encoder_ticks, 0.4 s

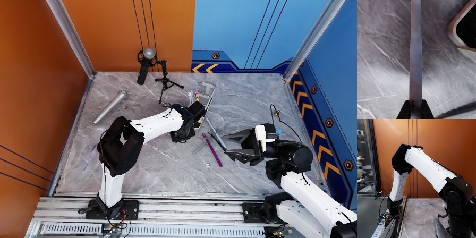R joints 15 54 18 73 -73 36, 150 -100 314, -1 99 17, 100 1 0, 42. L joints -45 115 85 -53 -8 -62, 305 41 56, 20 3 -98, 31 -95 3, 12. Camera -98 44 849, 53 1 -85, 2 -100 0
2214,2664,2251,2883,1219,2460,42,1541,3352,3012,1441,1954,1338,12

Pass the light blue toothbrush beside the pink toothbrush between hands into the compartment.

2214,2664,2252,2883,1219,2460,42,1511,3078,2910,1433,2006,1513,0
